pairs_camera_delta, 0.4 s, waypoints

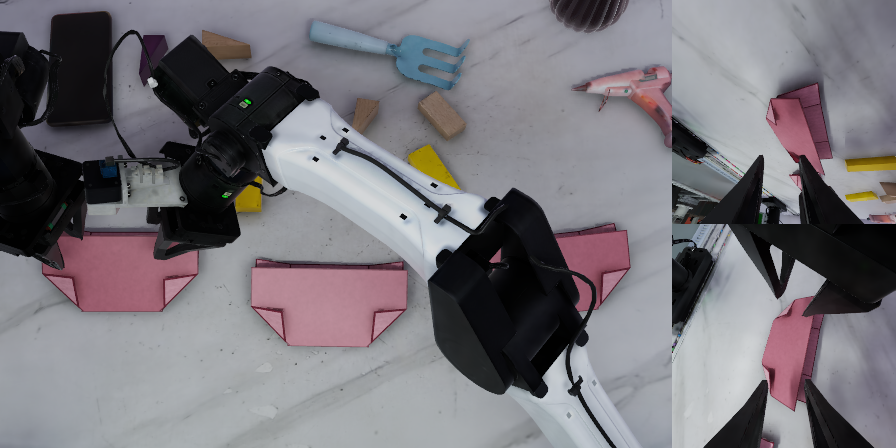R -181 10 815, -60 50 62, -26 -86 44, 37. L -280 21 807, 9 53 84, 37 -80 47, 37. Camera 850, 2 -38 -92

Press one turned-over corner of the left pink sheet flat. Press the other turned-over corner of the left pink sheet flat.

R: position x=-1 y=+10 z=-4 rotation rx=-2.1 ry=-0.2 rz=-1.5 grip=-1 | L: position x=+0 y=+0 z=-1 rotation rx=+0.2 ry=+0.0 rz=-0.1 grip=-1
